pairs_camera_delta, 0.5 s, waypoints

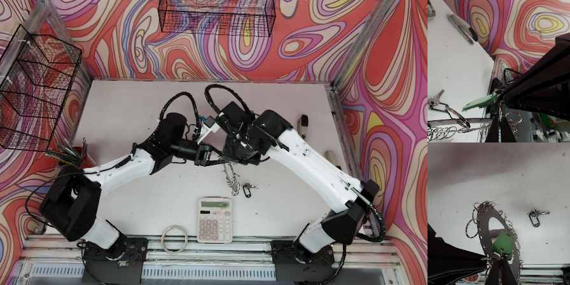R 66 41 781, -14 26 95, 96 26 7, 2. L 33 51 797, 96 25 12, 10 8 -99, 1. Camera 932, 1 -50 -87

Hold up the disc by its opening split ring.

R: position x=-3 y=+1 z=-4 rotation rx=+0.5 ry=-0.9 rz=+0.4 grip=-2 | L: position x=+4 y=-6 z=+10 rotation rx=+7.6 ry=+1.9 rz=+1.1 grip=-1
